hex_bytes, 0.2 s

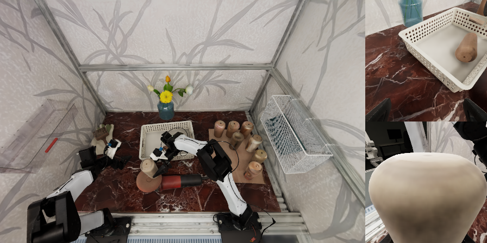R -161 725 295, -72 14 -68, -69 4 73, 59. L -334 751 408, 53 48 70, 80 -1 -60, 94. Camera 878, -1 76 65, 100 1 0

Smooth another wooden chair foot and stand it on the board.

8727FA7EF80375288ECC2800800800800800800000
